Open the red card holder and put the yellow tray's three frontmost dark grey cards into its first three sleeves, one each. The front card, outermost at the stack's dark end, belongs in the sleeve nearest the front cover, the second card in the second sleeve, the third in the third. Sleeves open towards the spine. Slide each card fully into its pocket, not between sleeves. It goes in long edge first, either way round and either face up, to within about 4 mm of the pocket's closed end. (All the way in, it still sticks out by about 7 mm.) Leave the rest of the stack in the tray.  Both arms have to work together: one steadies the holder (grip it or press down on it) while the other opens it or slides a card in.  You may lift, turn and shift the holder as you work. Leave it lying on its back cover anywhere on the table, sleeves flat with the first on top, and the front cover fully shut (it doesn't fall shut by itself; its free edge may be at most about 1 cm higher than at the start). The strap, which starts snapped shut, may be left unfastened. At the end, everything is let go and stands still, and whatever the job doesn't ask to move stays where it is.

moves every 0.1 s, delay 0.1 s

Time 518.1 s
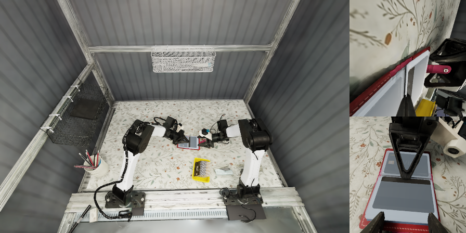C550 R532714377412548506505496600053 L517716377583555492555417500000

R502506494494502496500 L518489495503503498500
R502506494494502496500 L517489494503504498500
R502506494494502496500 L517489495503504498500
R502506494494502496500 L517489494503504498500
R502506494494502496500 L517489495503504498500
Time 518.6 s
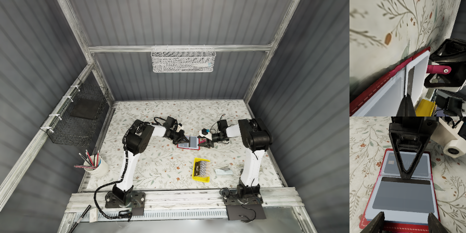C550 R532714377412548506505496600053 L518716377583555492555417501000

R502506494494502496500 L517489495503504498500
R502506494494502496500 L517489495503504498500
R502506493494502496500 L517489495503504498500
R502506494494502496500 L517489494503504498500
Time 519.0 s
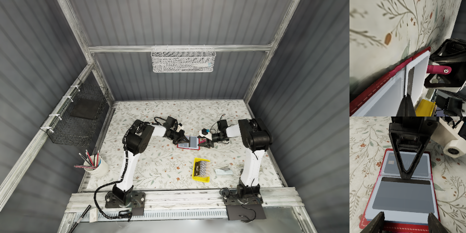C550 R532714377412548506505496600053 L518716377583555492556417501000

R502506494494502496500 L518488494503504497500
R502506494494502496500 L518488494503504497500
R502506494494502496500 L519487494503504497500
R502506493494502496500 L520487494503504497500
R502506494494502496500 L520486494503504497500
R502506493494502496500 L521485494504504497500
R502506493494502496500 L521486494504504497500
R502506494494502496500 L520486494504504497500
R502506493494502496500 L520486494504504497500
R502506494494502496500 L520486494504504497500
R502506494494502496500 L520486494504504497500
R502506494494502496500 L520486494504504497500
R502506493494502496500 L520486494504504497500
R502506494494502496500 L520486494504504497500
R502506494494502496500 L514488496504504497500
R502506493494502496500 L507491497504504497500
R502506494494502496500 L502493498504504497500
R502506493494502496500 L496495499504504497500
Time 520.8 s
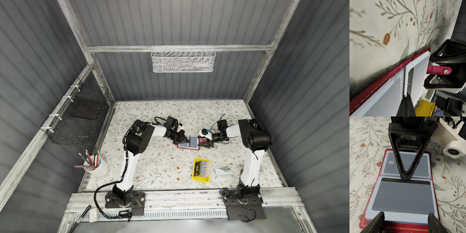C550 R532714377412548506505496600053 L518716377583556492556417500000

R502506494494502496500 L493492499503504499500
R502506494494502496500 L490488499502503501500
R502506494494502496500 L487484498501503503500
R502506493494502496500 L484479500501502504500
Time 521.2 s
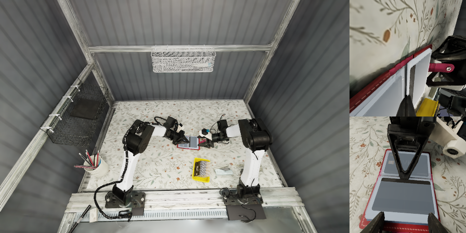C550 R532714377412548506505496600053 L517717376582557490557418497000

R502506494494502496500 L475474503502501507515
R502506494494502496500 L466471506503500508515
R502506494494502496500 L460473509503499510525
R502506494494502496500 L460478508503499510516
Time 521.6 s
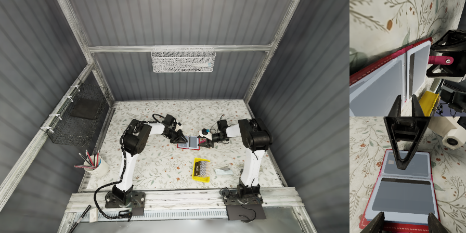C550 R532714377412548506505496600053 L509712377577562489562422496025

R502506494494502496500 L469480506503500508508
R502506494494502496500 L475487502503500507500
R502506494494502496500 L479490502503500505500
R502505494494501496500 L481492504503500504500
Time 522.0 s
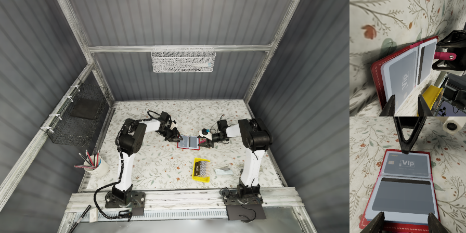C550 R532714377412548506505496600053 L503711377574567489566425495029

R502506494494501496500 L483492504503499504500
R502506494494502496500 L486493503502499503500
R502506494495501496500 L488494504503500502500
R501504494495501497500 L487496504503499502500
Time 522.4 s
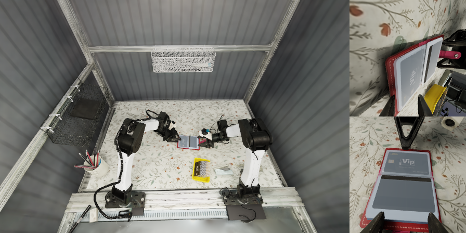C550 R533715377413549506505497600053 L501712377573568489568427494029

R501504494495501497500 L485498505502499503500
R501504494495501497500 L485499504502498503500
R501504494496501497500 L486498504501498503500
R500504495496501498500 L491495503
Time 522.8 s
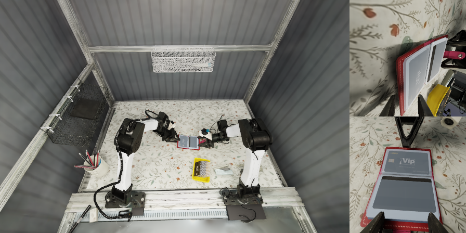C550 R533715377413549505505499600053 L497714378570570490570429495029

R500503496498500498500 L497491503
R500503496498500498500 L499490503
R500503496498500498500 L499490503
R500503496498500498500 L499490503
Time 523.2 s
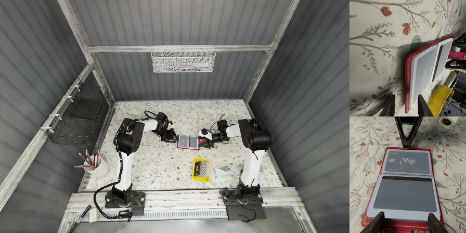C550 R533715377413549505506499600053 L497714377570571490571430495029

R500503496498500498500 L499490503
R500503496498500498500 L499490503
R500503496498500498500 L500490503
R500503496498500498500 L501490503
R500503496498500498500 L502490503
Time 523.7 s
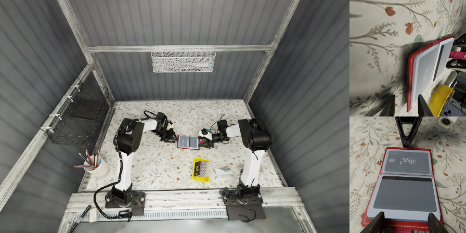C550 R533715377413549505506499600053 L496715378570571490571430496029

R500503496498500498500 L502490503
R500503496498500498500 L502490503
R500503496498500498500 L502490503
R500503496498500498500 L502490503
R500503496498500498500 L502490503
R500503496498500498500 L502490503
R500503496498500498500 L503491503502500498500
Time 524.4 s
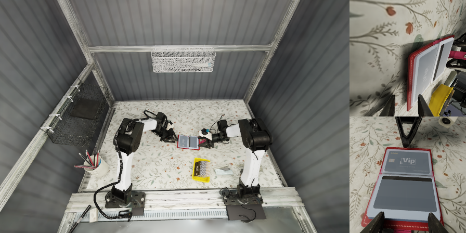C550 R533715377413549505506499600053 L496713378570571490571430495029

R500503496498500498500 L503494502
R500503496498500498500 L502496501
R500503496498500498500 L502497501
R500503496498500498500 L502497501
R500503496498500498500 L502497501
R500503496498500498500 L502497501
R500503496498500498500 L502497501
R500503496498500498500 L504500500
R500503496498500498500 L505502500
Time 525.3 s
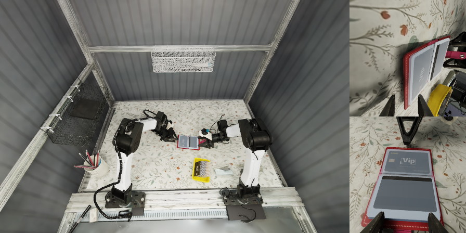C550 R533715377413549505506499600053 L496713378570571491570429495029

R500503496498500498500 L506505500
R500503496498500498500 L507507499
R500503496498500498500 L510507498
R500503496498500498500 L511508497
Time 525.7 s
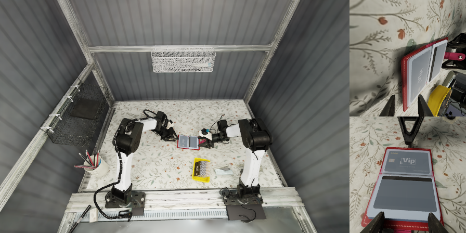C550 R533715377413549505506499600053 L497712379571570493570429494029

R500503496498500498500 L514508495
R500503496498500498500 L516509494
R500503496498500498500 L515509495
R500503496498500498500 L514509496
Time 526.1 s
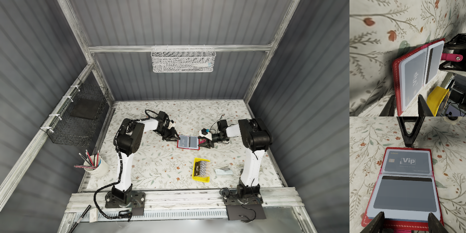C550 R533715377413549505506499600053 L500712379571570492569428493029

R500503496498500498500 L512505497
R500503496498500498500 L511502498
R500503496498500498500 L510498499
R500503496498500498500 L509495499
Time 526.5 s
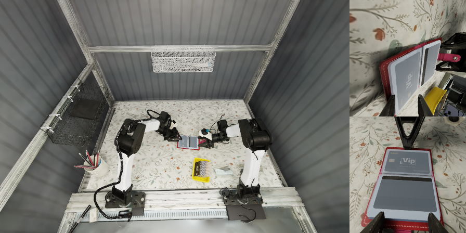C550 R533715377413549505506499600053 L503711378572569492569428494029

R500503496498500498500 L508493498
R500503496498500498500 L507491497
R500503496498500498500 L505493497
R500503496498500498500 L504496497
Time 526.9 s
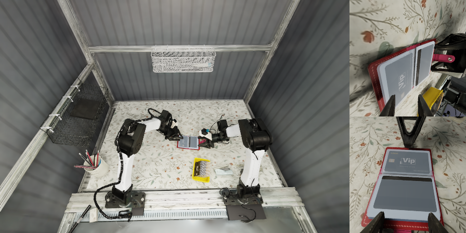C550 R533715377413549505506499600053 L505708379572569492569428494029

R500503496498500498500 L503500497
R500503496498500498500 L503502497
R500503496498500498500 L503502497
R500503496498500498500 L503502497
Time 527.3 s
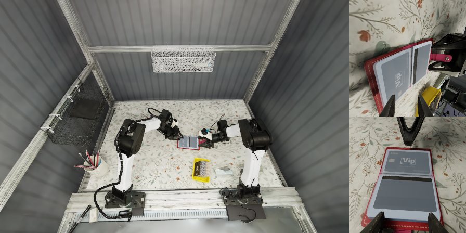C550 R533715377413549505506499600053 L505708378572569491569428495029

R500503496498500498500 L503502498
R500503496498500498500 L503502498
R500503495498500498500 L503502498
R500503496498500498500 L503502498
R500503496498500498500 L503502498
R500503496498500498500 L502502499
R500503496498500498500 L501502500
R500503496498500498500 L499502501
R500503496498500498500 L499501501
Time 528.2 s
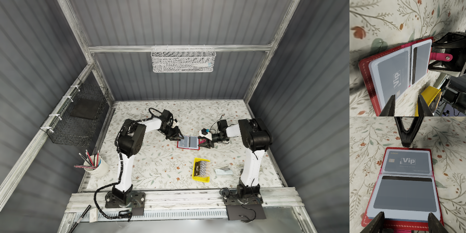C550 R533715377413549505506499600053 L506708377571569491569428495029

R500503496498500498500
R500503496498500498500
R500503496498500498500
R500503496498500498500
R500503496498500498500 L492502502501500503500
R500503496498500498500 L485503503501500505500
R500503496498500498500 L480504503501500506500
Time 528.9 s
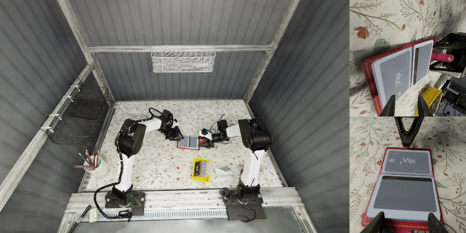C550 R533715377413549505506499600053 L505708377570571491571430495029

R500503496498500498500 L478504503502501506500
R500503496498500498500 L479507504502500505500
R500503496498500498500 L482510504502501503500
R500503496498500498500 L487512502
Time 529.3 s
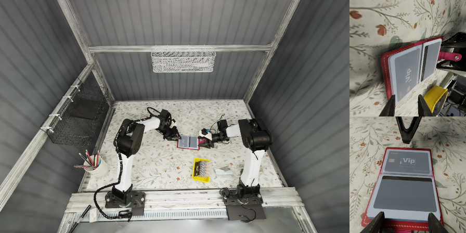C550 R533715377413549505506499600053 L500709378567574492574433494029

R500503496498500498500 L489514500
R500503496498500498500 L491515499
R500503496498500498500 L491517498
R500503496498500498500 L492519498
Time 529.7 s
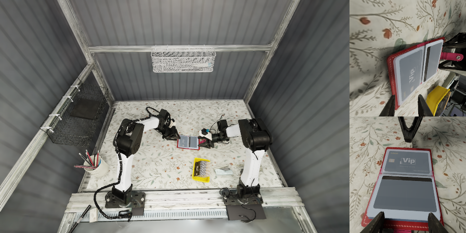C550 R533715377413549505506499600053 L499709379566574492574433492029

R500503496498500498500 L492520498
R500503496498500498500 L493520499
R500503496498500498500 L493521499
R500503496498500498500 L493523499
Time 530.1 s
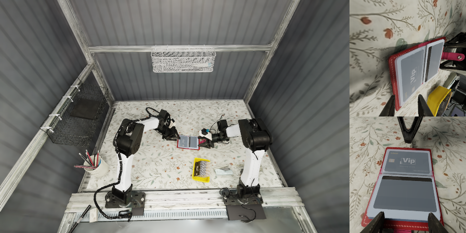C550 R533715377413549505506499600053 L499710379567574493574433491029

R500503496498500498500 L493523498497499502500
R500503496498500498500 L492523497497499502500
R500503496498500498500 L492522497496499502500
R500503496498500498500 L492522497496499502500
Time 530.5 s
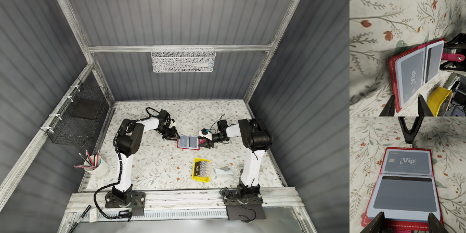C550 R533715377413549505506499600053 L499710379567574494574433491029

R500503496498500498500 L493520497496500502500
R500503496498500498500 L493521497496500502500
R500503496498500498500 L493521497496499502500
R500503496498500498500 L493520497496499502500
R500503496498500498500 L493521497496500502500
R500503496498500498500 L493521497496500502500
R500503496498500498500 L493520497496500502500
R500503496498500498500 L493520497496500502500
R500503496498500498500 L493520497496499502500
R500503496498500498500 L493520497496499502500
R500503496498500498500 L493521497496500502500
R500503496498500498500 L493520497496500501500
R500503496498500498500 L493520497496499502500
R500503496498500498500 L493520497496499502500
R500503496498500498500 L493520497496500502500
R500503496498500498500 L493520497496500502500
R500503496498500498500 L493521497496500501500
R500503496498500498500 L493521497496500501500
R500503496498500498500 L493520497496500502500
R500503496498500498500 L493520497496500502500
R500503496498500498500 L493521497496500501500
R500503496498500498500 L493520497496500501500
R500503496498500498500 L493520497496500502500
R500503496498500498500 L493520497496500502500
R500503496498500498500 L493519497496500501500
R500503496498500498500 L493519497496500501500
R500503496498500498500 L493519497496500502500
R500503496498500498500 L493519497496500502500
R500503496498500498500 L493519497496500501500
R500503496498500498500 L493519497496500501500
R500503496498500498500 L493519497496500502500
R500503496498500498500 L493519497496500502500
R500503496498500498500 L493519497496500501500
R500503496498500498500 L493519497496500501500
R500503496498500498500 L494519497496500502500
R500503496498500498500 L494519497496500502500
R500503496498500498500 L494519497496500501500
R500503496498500498500 L494519497496500501500
R500503496498500498500 L494519497496500502500
R500503496498500498500 L494519497496500502500
R500503496498500498500 L494519497496500502500
R500503496498500498500 L494519497496500501500
R500503496498500498500 L494519497496500502500
R500503496498500498500 L494517497497500501500
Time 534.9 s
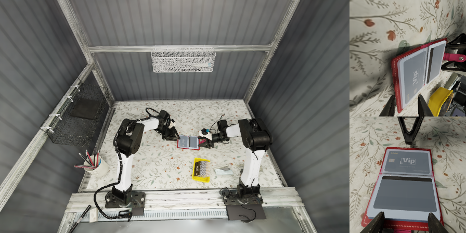C550 R533715377413549505506499600053 L499712379566574493574433492029

R500503496498500498500 L495514497
R500503496498500498500 L495514497
R500503496498500498500 L495514497
R500503496498500498500 L495514497
R500503496498500498500 L495514497
R500503496498500498500 L495514497
R500503496498500498500 L495512498
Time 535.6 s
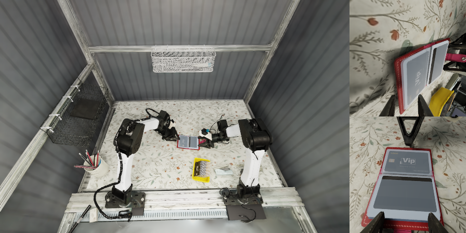C550 R533715377413549505506499600053 L498713379566575493574433492029

R500503496498500498500 L497509498
R500503496498500498500 L499503499
R500503496498500498500
R500503496498500498500
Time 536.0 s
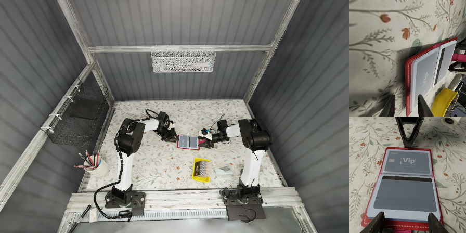C550 R533715377413549505506499600053 L497715378566575492575434493029

R500503496498500498500 L501501499499500494500
R500503496498500498500 L502500499498500488500
R500503496498500498500 L502500498497500483500
R500503496498500498500 L503500498497500481500
R500503496498500498500 L507500498497501485500
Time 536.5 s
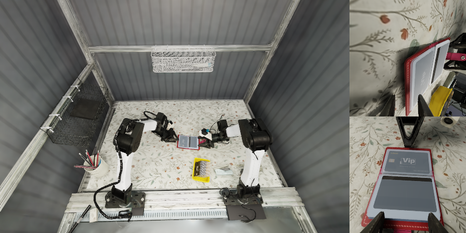C550 R533715377413549505506499600053 L497714379576564492564423494029

R500503496498500498500 L511501497498501491500
R500503496498500498500 L514501497498501495500
R500503496498500498500 L514502496498500497500
R500503496498500498500 L515502495497501498500
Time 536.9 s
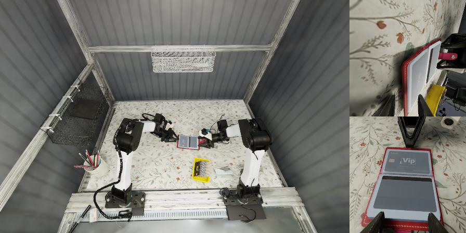C550 R533715377413549505506499600053 L499714380580560493560420494029

R500503496498500498500 L516502494497501498500
R500503496498500498500 L513502494497501498500
R500503496498500498500 L512502495497500499500
R500503496498500498500 L513502495497500499500
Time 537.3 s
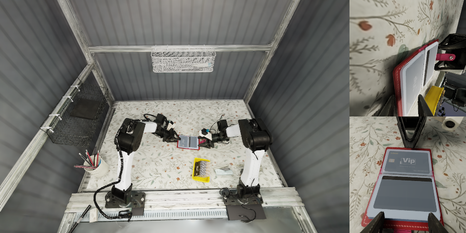C550 R533715377413549505506499600053 L501714379581559492558419494029

R500503496498500498500 L511502495
R500503496498500498500 L509502495
R500503496498500498500 L506502496
R500503496498500498500 L505502496
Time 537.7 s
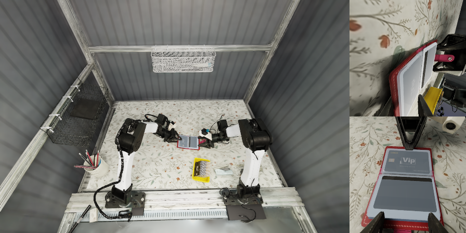C550 R533715377413549505506499600053 L503714379581558492558419495029

R500503496498500498500 L505502496
R500503496498500498500 L505502496
R500503496498500498500 L505502496
R500503496498500498500 L505502496
R500503496498500498500 L503502496
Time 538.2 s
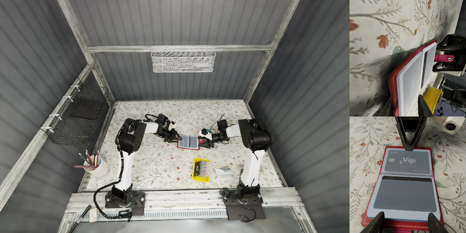C550 R533715377413549505506499600053 L504714379581558492558418495029

R500503496498500498500 L501502497
R500503496498500498500 L500502498
R500503496498500498500 L500502498
R500503496498500498500 L500502498
R500503496498500498500 L500502498
R500503496498500498500 L500502498
R500503496498500498500 L500502498
R500503496498500498500 L500502498
R500503496498500498500 L500502498
R500503496498500498500 L500502498
R500503496498500498500 L500502499
R500503496498500498500 L499502499
R500503496498500498500 L499502499
R500503496498500498500 L499502499
R500503496498500498500 L499502499
R500503496498500498500 L499502499
R500503496498500498500 L499502499
R500503496498500498500 L500497499
R500503496498500498500 L501492499500500502500
R500503496498500498500 L502488499500500503500
R500503496498500498500 L503483499500500504500
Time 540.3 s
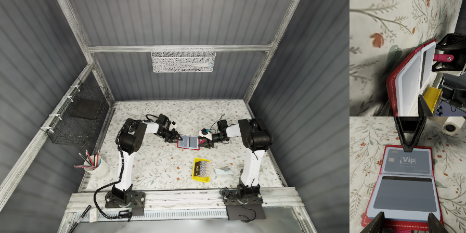C550 R533715377413549505506499600053 L504714378581558491558418495029

R500503496498500498500 L505479500500500505500
R500503496498500498500 L505474502502499505500
R500503496498500498500 L507470504503499504500
R500503496498500498500 L508466506505499503500
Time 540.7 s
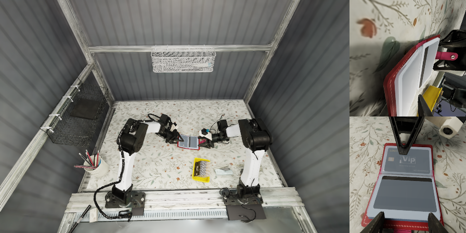C550 R533715377413550505506499600053 L506714375577562487563422499029

R500503496498500498500 L511462509506499502500
R500503496498500498500 L513458510507499501500
R500503496497500498500 L514457512508499500500
R500503496498500498500 L513459511508498500500
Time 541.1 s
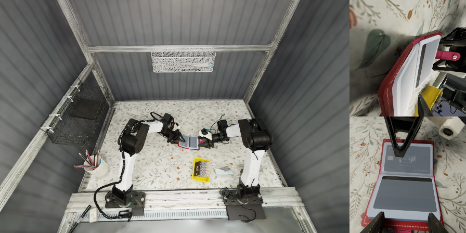C550 R533715377413550505505499600053 L510712374574566486567426499029

R500503496498500498500 L512462511508498499500
R500503496498500498500 L509464511508498498500
R500503496498500498500 L509464513508499498500
R500503496498500498500 L510463513509499498500
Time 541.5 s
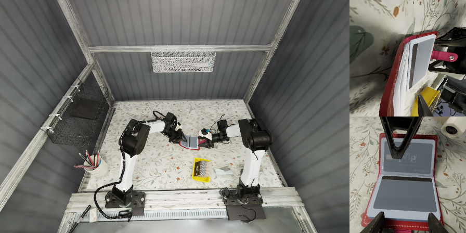C550 R533715377413550505505499600053 L511711373572568485569427500029

R500503496498500498500 L512462513509499498500
R500503496498500498500 L510465512509499498500
R500503496498500498500 L508466512508499497500
R500503496498500498500 L505467513508499496500
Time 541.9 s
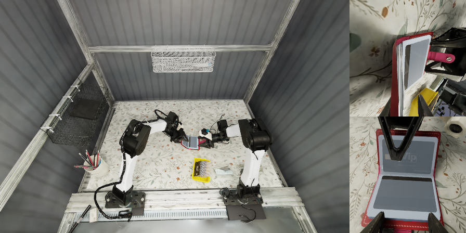C550 R533715377413550505505499600053 L513710374570570486570429499029

R500503496498500498500 L504467513508499496500
R500503496498500498500 L504467513508499496500
R500503496498500498500 L504467513508499496500
R500503496498500498500 L504467513508499496500
R500503496498500498500 L504467513508499496500
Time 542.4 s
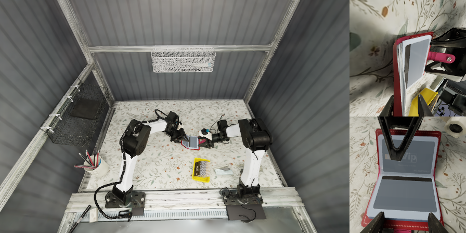C550 R533715377413550505505499600053 L513710373570570486570429500029

R500503496498500498500 L505467513508499495500
R500503496498500498500 L505467513508499495500
R500503496498500498500 L505467513509499495500
R500503496498500498500 L505467513509499495500
R500503496498500498500 L505467513509499495500
R500503496498500498500 L505467513509500495500
R500503496498500498500 L505467513509500495500
R500503496497500498500 L505467513509500495500
R500503496498500498500 L505467513509500495500
R500503496498500498500 L505467513509500495500
R500503496498500498500 L504469512509500496500
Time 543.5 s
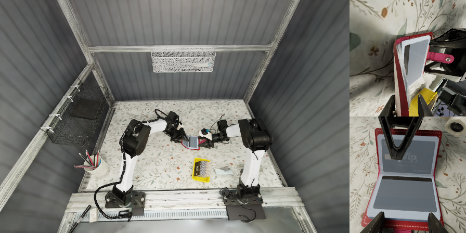C550 R533715377413550505506499600053 L514708374571569487570428499029

R500503496498500498500 L503476510507500497500
R500503496498500498500 L501489506504500498500
R500503496498500498500 L499500502
R500503496 L498503500
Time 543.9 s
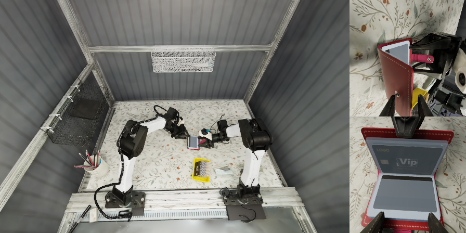C550 R533715377413550505506499600053 L515701377573568491567426495029

R500503496498500498500 L498503500
R500503496498500498500 L498504500
R500503496 L498504500
R500503496498500498500 L498503500
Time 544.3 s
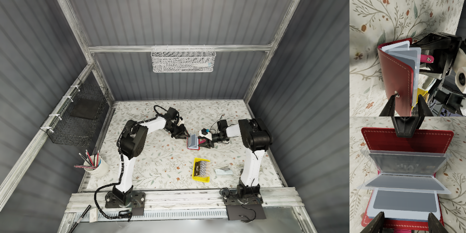C550 R533715377413550505506499600053 L515701377573568491567426495029

R500503496 L498503500
R500503496 L498503500
R500503496498500498500 L498504500
R500503496498500498500 L498503500
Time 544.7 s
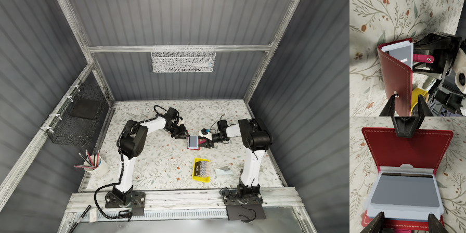C550 R533715377413550505506499600053 L515701377573568491567426495029

R500503496498500498500 L498503500
R500503496498500498500 L498503500
R500503496498500498500 L498504500
R500503496 L498503500
R500501496498502498500 L498503500
R500499497498503498500 L499503500
R501497498498505498500 L499503500
R501494499498505499500 L499503500
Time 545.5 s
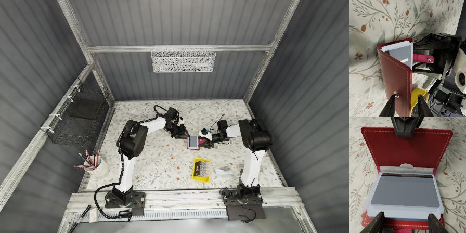C550 R533715377414551507508500600053 L515701377573568491567426494029

R505493499499504499500 L499503500
R510492499 L499504500
R515491498 L499503499
R519489497 L499503499
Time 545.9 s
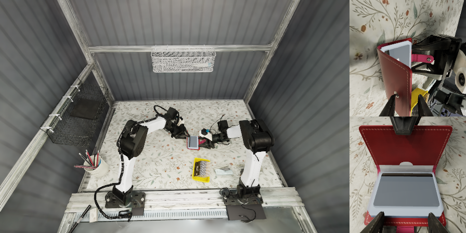C550 R534715376415552508510501600053 L515701377573568491567426494029

R527485496 L508502498499500501500
R531479497502499501500 L518501497500500502500
R533473498504498500500 L525501497500499503500
R533470500506497500500 L530501497500499504500
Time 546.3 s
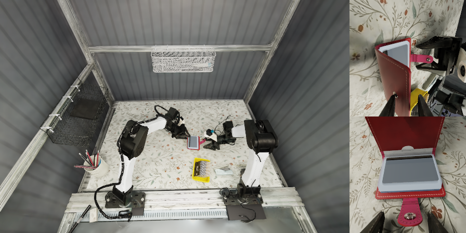C550 R545715373417556507514508599053 L518700376573568492568427492029

R521471501508496502500 L528509499499498505500
R509476502508496503500 L524517501498497507500
R500480503508497504500 L519527501496497508500
R497481506508497504500 L517530500496497509500
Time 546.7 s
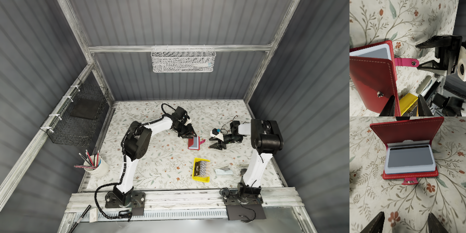C550 R551713372418557506512508599053 L528699375571570493570429490029

R497480509508498504500 L514531499496497509500
R497480509508499504500 L512530499497497510500
R497480511508499504500 L509530499497497510500
R497480511509499504500 L507530500497497510500
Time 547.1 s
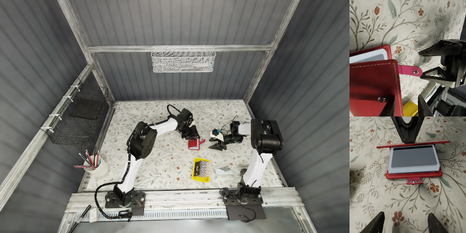C550 R551713371418557505512509599053 L532703375567574493573433490029

R497480512509499504500 L503527500497498509500
R497480512509499504500 L500526500497498507500
R497480512509499504500 L498525499497498506500
R497480512509499504500 L499522499497498505500
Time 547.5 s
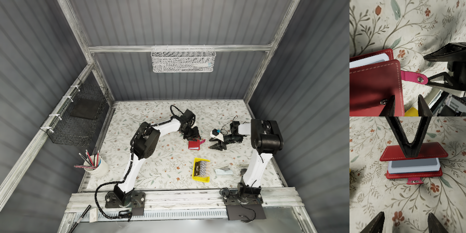C550 R551713371418557505512509599053 L533706375564577494576436490029

R497480512509499504500 L499524498497498505500
R497480512509499504500 L499526498497498505500
R497482510508499504500 L499528498497499505500
R497487507506500504500 L498529498497499505500
